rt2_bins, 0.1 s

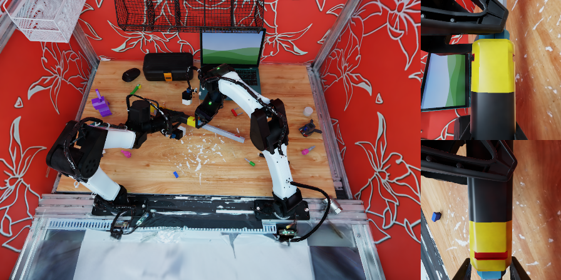R 313 12 105, -29 41 -86, 81 -37 -45, 37. L 347 95 93, 52 -77 -37, -44 12 -89, 33. Camera -154 -33 869, 46 0 -89, 2 -100 1

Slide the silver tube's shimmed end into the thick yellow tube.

0 128 128 128 128 128 128 156 128 128 128 128 128 128 200
